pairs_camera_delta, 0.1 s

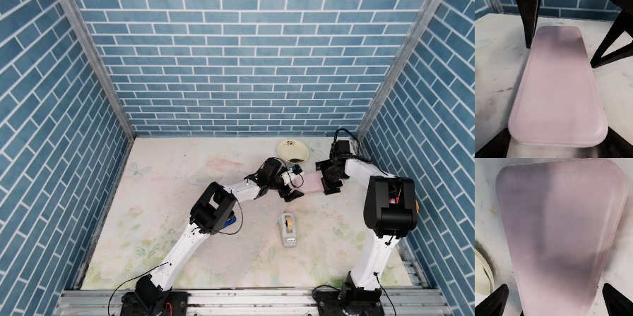R 359 95 1024, -8 32 94, 20 93 -30, 93. L 256 118 1040, 87 13 47, 23 74 -63, 93. Camera 887, 0 -64 -77

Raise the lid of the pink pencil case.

R: grip=+1 | L: rotation rx=+0.0 ry=+0.1 rz=+0.0 grip=-5
